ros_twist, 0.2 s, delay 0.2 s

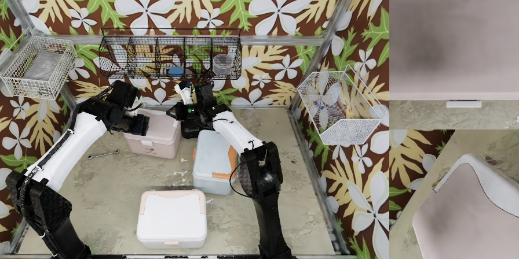R 501 43 222, 30 86 -41, 56 -51 -65, 0. L 413 150 243, 49 -9 -87, -18 -98 0, 71. Camera -106 -59 876, 63 0 -78, 0 -100 0

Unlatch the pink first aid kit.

right_twist: {linear: {x: 0.000, y: 0.000, z: 0.000}, angular: {x: 0.00, y: 0.00, z: 0.00}}
right_gripper: {position: 0.000}
left_twist: {linear: {x: -0.043, y: -0.012, z: -0.195}, angular: {x: 0.04, y: 0.07, z: 0.00}}
left_gripper: {position: 0.070}
